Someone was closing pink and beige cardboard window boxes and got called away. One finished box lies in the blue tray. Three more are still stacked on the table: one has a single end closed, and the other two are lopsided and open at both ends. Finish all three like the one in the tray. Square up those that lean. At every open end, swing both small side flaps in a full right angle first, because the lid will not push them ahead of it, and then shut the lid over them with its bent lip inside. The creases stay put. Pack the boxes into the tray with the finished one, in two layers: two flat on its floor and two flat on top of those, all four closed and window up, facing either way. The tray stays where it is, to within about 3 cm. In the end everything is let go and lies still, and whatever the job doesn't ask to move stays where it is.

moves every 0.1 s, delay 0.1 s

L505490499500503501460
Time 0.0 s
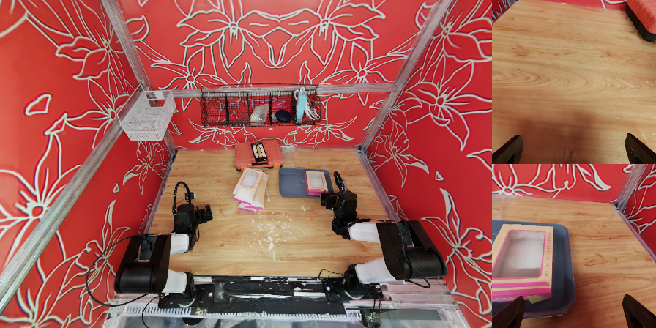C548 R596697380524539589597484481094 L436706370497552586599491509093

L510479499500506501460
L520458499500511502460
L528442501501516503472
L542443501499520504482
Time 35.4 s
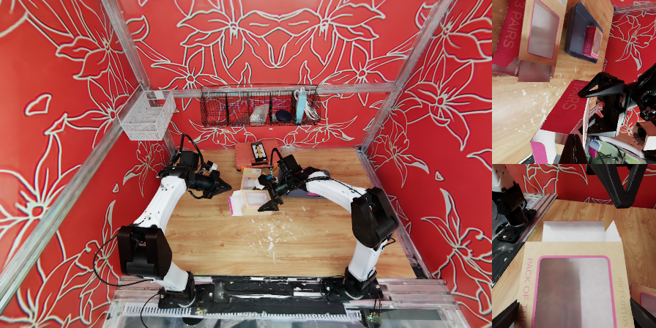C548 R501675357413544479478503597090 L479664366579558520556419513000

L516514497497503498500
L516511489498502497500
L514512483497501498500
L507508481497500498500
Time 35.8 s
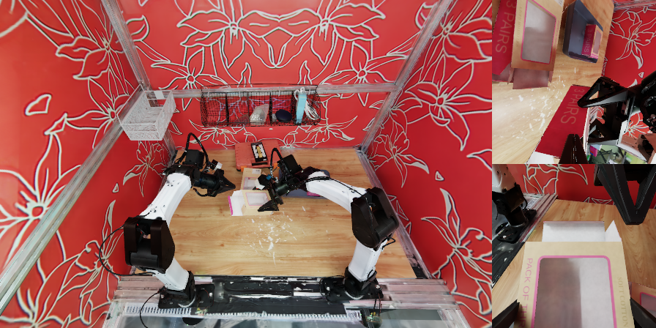C548 R501675357413544479478503597090 L483668367580558516556418513000

L506502482
L507503483
L508506484
L506508488
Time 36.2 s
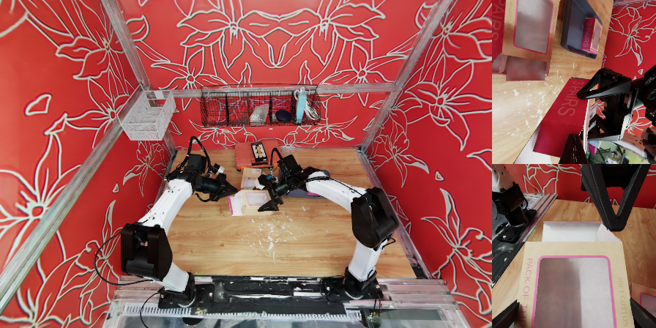C548 R501675357413544479478503597090 L485667362581556517555417512000

L505508491
L505508492
L506508492
L506508492
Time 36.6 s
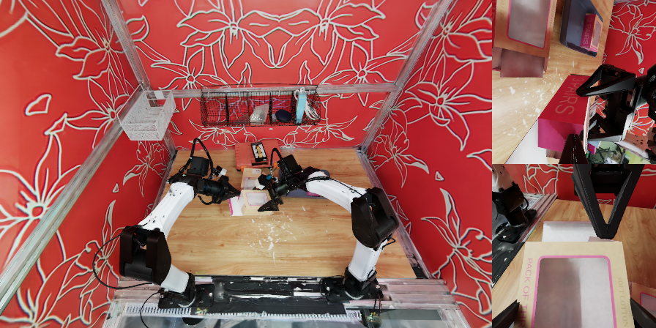C548 R501675357413544479478503597090 L487668361581556517555417513000

L505508493
L503507494
L500506495
L499505495
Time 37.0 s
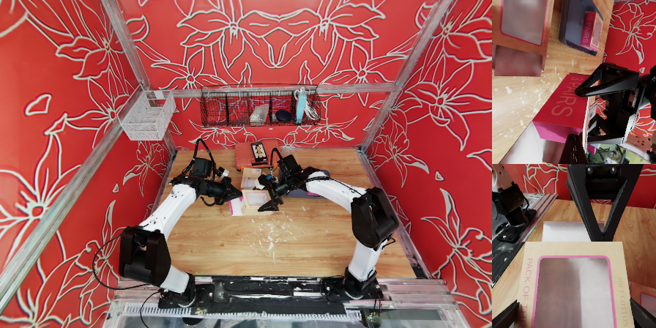C548 R501675357413544479478503597090 L489668361581556517555417513000

L498506494
L498506494
L498506494
L499504495
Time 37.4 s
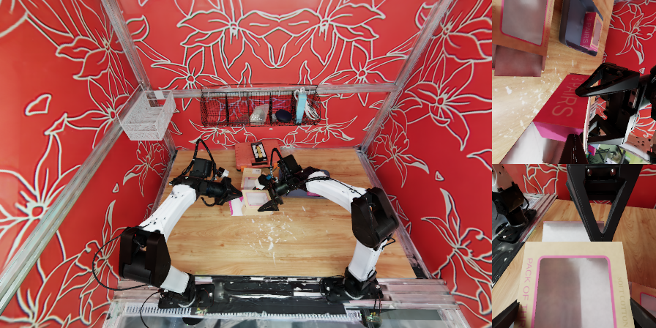C548 R501675357413544479478503597090 L489669360581556517555417513000

L499503497
hold
hold
hold
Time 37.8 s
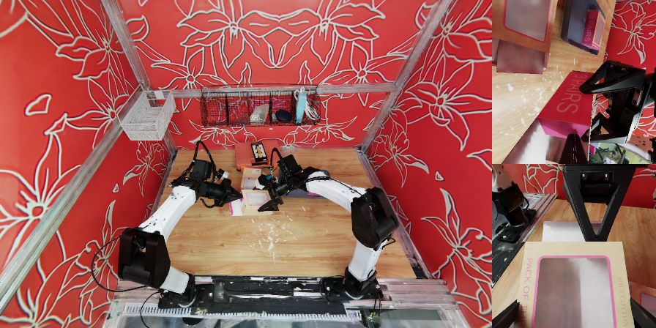C548 R501675357413544479478503597090 L489670359581557516555418514000

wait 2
L489493493
L477486486
L471482481
L467487476501501492500
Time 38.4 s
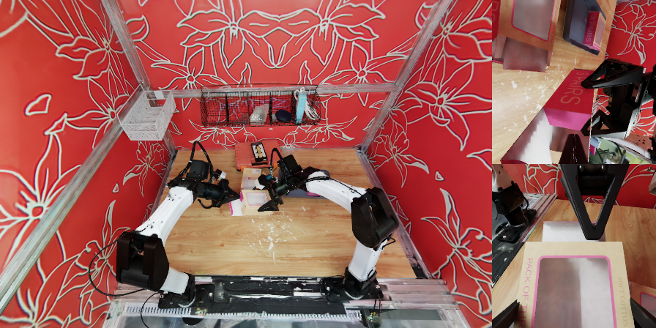C548 R501675357413544479478503597090 L485668358580557518555418515000

L468493472503503484500
L477499475502504483500
L487513481502506484500
L494522489503507486500
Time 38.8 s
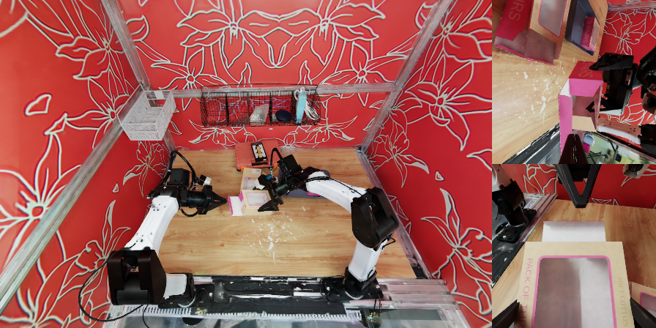C548 R501675357413544479478503597090 L473668351585548522546412515000

L496523492503506488500
L508520501504503491500
L523516506505503493500
L532495510504502495500
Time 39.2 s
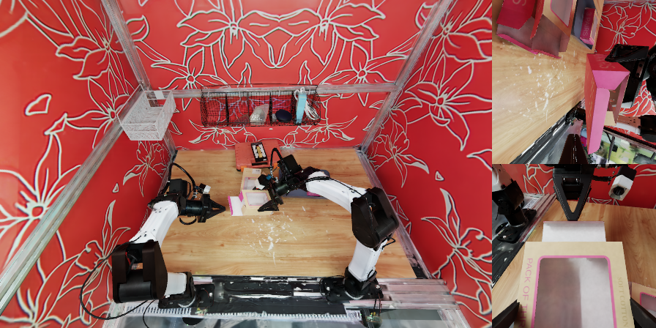C548 R501675357413544479478503597090 L474678348589542519540409515000

L535472513504501496500
L528465516505499497500
L521471516504498498500
L515481515502497499500
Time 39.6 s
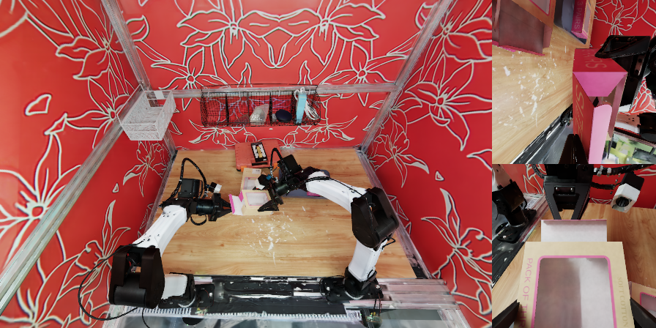C548 R501675357413544479478503597090 L484673350591539517538408510000

L512488513
L510489512
L510490511
L510491511
